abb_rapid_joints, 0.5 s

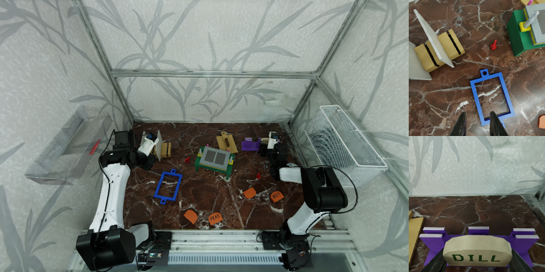R joints 2 99 39 44 4 1, 465 -300 131, 96 -4 -28, -4 -100 1, 63. L joints 11 69 70 -61 19 31, 288 294 232, 51 -25 -82, -44 -90 0, 24. Camera -115 62 886, 64 -1 -77, 0 -100 1
T_ROB_R: MoveAbsJ [2.2,99.4,39.2,43.5,4.4,0.8], vmax, fine, tool0;
T_ROB_R: g_MoveTo 63.4;
T_ROB_L: MoveAbsJ [11.3,69.1,70.1,-61.0,19.0,30.7], vmax, fine, tool0;
T_ROB_L: g_MoveTo 24.5;

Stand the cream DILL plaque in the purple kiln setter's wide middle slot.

T_ROB_R: MoveAbsJ [1.9,102.0,41.4,45.0,4.2,0.9], vmax, fine, tool0;
T_ROB_R: g_MoveTo 23.3;
T_ROB_L: g_MoveTo 24.8;
